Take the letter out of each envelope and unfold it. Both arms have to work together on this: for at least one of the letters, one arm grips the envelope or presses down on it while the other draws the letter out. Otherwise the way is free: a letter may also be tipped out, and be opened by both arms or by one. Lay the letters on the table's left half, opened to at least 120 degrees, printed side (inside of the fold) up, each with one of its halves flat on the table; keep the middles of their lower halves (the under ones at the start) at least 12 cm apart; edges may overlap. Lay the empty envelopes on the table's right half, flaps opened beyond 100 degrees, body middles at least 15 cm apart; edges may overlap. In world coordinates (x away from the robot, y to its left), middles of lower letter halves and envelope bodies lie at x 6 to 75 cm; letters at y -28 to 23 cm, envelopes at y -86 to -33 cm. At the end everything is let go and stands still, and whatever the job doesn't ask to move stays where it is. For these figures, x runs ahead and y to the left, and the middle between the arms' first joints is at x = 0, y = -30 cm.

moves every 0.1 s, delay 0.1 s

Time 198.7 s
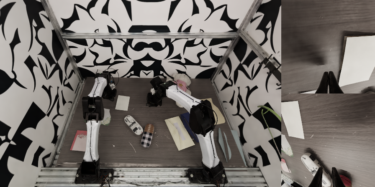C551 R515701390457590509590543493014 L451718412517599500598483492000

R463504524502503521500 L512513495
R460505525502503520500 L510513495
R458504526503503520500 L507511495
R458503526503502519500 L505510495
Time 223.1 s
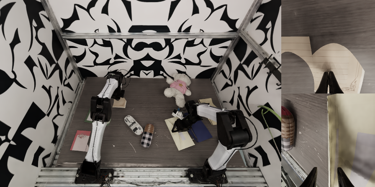C551 R558716350446583483579556524032 L459720416494600508599506491000

L501511501
L501510501
L501510500
L501510500
L500510500
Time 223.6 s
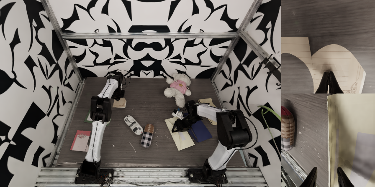C551 R558716350446583483579556524032 L459721416494600508599506491000

L500509500
L500507500
L501506500
L500506500
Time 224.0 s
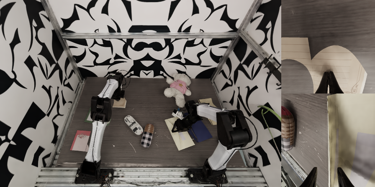C551 R558716350446583483579556524032 L459722416494600507599506492000

R500500500500500500468 L485506501
R500500500500500500468 L471506502
R500500500500500500488 L469507502499500501500
L456507502
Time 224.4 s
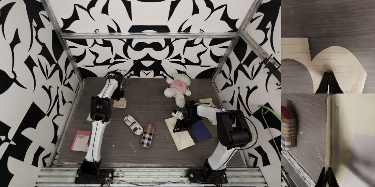C551 R558716350446582482578557524001 L459722416497600507600504492000

L443507502499500504500
L446507501499500505500
R502493500500502499500 L444507498499501506500
R503485500500504500500 L444507496498502506500
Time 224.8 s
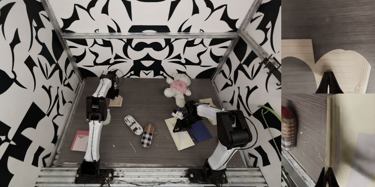C551 R558716350446582482578557524001 L448721419499599510600502494000

R503480500500505500500 L446507495498502507500
R503469500500506501500 L438507494498501507500
R503460501500506503500 L435507494498500508500
R503453503500506505500 L433507493498501508500
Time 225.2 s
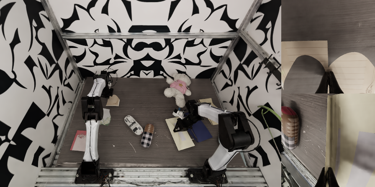C551 R558712349445582484579557521001 L437721421498599513600503493000

R501463502500505505500 L448507492497501507500
R499460500498505507500 L455507492497502506500
R498455498497505510500 L458507493498502506500
R498447501497506512500 L457507494498502506500
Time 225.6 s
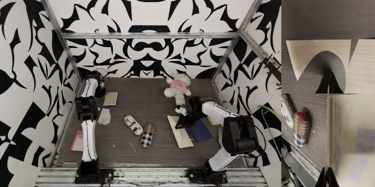C551 R559703350442581486579559517001 L424721421496599514600505494000

R497441502499509513500 L461506494498501506500
R495440500498511514500 L468506493498501506500
R495448498498511513500 L477506493498501505500
R492455499498512513500 L483492492498502505500
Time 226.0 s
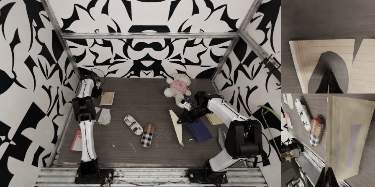C551 R559689353434575491574567511001 L417721422495599516600507494000

R490461500498513512500 L484477490499501505500
R488463501499514512500 L483463490500501505500
R476468503501515512500 L484458488502498502500
R464475504502515511500 L486453487505495499500
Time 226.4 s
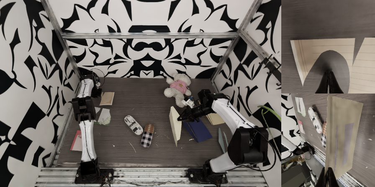C551 R557680353427569498569573500001 L416721421494599515600507493000

R454481505502515510500 L491451488508493496500
R462483508502512509500 L495451493510494497500
R465484520504511511500 L502451493514491493500
R465486528505510512500 L507453487516488489500
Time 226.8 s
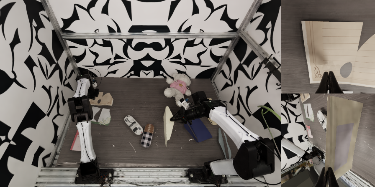C551 R546678351423564505563577491001 L413716416496599514600504499000

R472488523505507510500 L505458490514490491500
R476489531505505510500 L503457494517490491500
R479489540506504510500 L504459497519490492500
R478490543506502511500 L508464489516489490500
